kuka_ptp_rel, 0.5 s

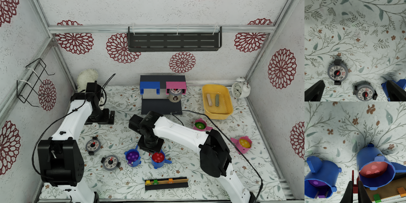R joints 55 130 117 -81 -2 77, 244 62 89, -2 0 -100, -37 -93 1, 11. L joints -1 99 85 -63 -2 -1, 367 300 157, 25 0 -97, -1 -100 0, 94. Camera -124 62 897, 64 -1 -77, -2 -100 0

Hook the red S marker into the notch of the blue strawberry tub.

R: PTP_REL {A1 -0.01, A2 -0.98, A3 -2.24, A4 1.05, A5 0.30, A6 -0.55}
R: GRIP(0.0)
L: GRIP(95.2)
